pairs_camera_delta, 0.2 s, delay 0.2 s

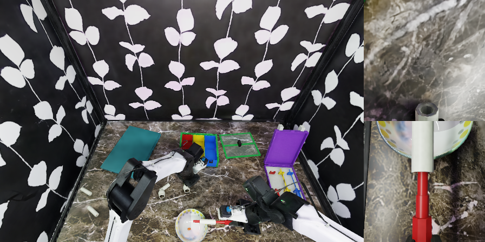R 182 368 662, -53 59 61, 2 -72 70, 14. L 36 286 863, 15 61 78, 63 55 -55, 16. Camera 836, -1 -70 -72

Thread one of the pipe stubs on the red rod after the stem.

R: position x=+0 y=+0 z=+0 rotation rx=+0.1 ry=+0.0 rz=-0.1 grip=-14 | L: position x=-7 y=-33 z=-44 rotation rx=+0.7 ry=-0.8 rz=+1.9 grip=-16
